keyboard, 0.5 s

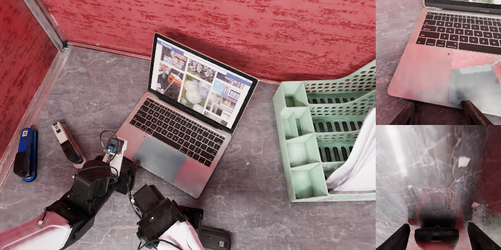R 7 742 6, 26 96 -6, 20 1 98, 80. L -180 738 204, 26 63 73, 94 0 -34, 66. Camera 761, -1 92 39, 100 1 0

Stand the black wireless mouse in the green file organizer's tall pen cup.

R> d1 s1 x24 L> a1 f7 s5 k2 j1
